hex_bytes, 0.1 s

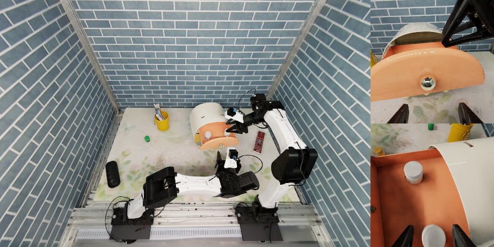R 234 627 499, -71 69 15, 13 -9 99, 41. L 200 667 362, 0 15 99, 100 3 0, 55. Camera 881, 1 77 64, 100 -1 0

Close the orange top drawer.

8478067967EA8158018B38008008008008008005EA
